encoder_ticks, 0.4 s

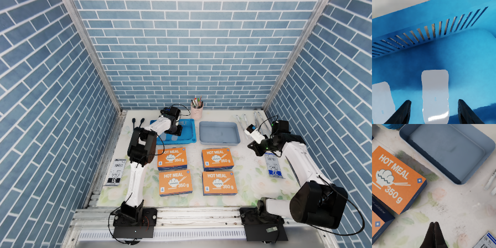R joints -11 74 59 -51 -27 -45, 302 -287 172, 44 37 -82, 64 -77 0, 0. L joints -19 130 102 -38 -2 -5, 500 131 43, 38 -10 -92, -25 -97 0, 57. Camera -131 69 876, 64 -1 -76, -1 -100 1
1927,2893,2723,1468,1743,1533,0,1827,3529,3204,1615,2022,1993,57

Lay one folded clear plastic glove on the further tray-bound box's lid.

1927,2893,2723,1468,1743,1533,0,1823,3546,3178,1655,2022,1989,57
